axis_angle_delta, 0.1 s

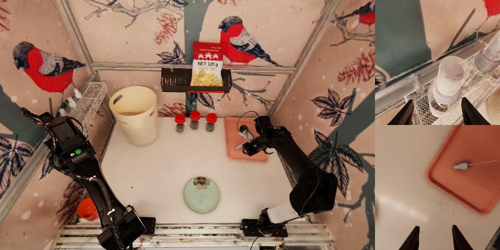R 326 -254 177, 28 12 -95, 50 -87 3, 40. L 225 551 392, 51 76 -41, 82 -57 -3, 58. Camera -153 78 916, 66 -1 -75, 1 -100 3

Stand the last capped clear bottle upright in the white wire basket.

right position: 0.0 0.0 0.0; rotation: 0.38 0.91 0.17 0.1; gripper: 4.0
left position: -2.4 -3.6 2.1; rotation: 0.31 -0.95 -0.07 1.8; gripper: 5.8
